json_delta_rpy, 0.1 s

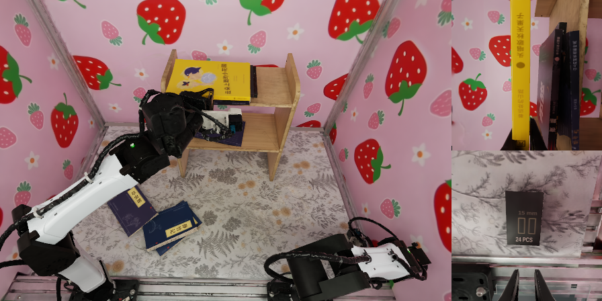R 58 -465 66, 14 1 -99, 0 -100 -1, 19. L 364 -20 506, 93 -37 -1, -1 -1 -100, 11. Camera -120 -62 872, 64 0 -77, 1 -100 1

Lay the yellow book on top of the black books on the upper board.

{"right": {"grip": 0.21}, "left": {"position": {"x": 10.4, "y": -0.1, "z": -4.8}, "rotation": {"roll": 0.0, "pitch": -0.1, "yaw": -0.1}, "grip": 0.00}}
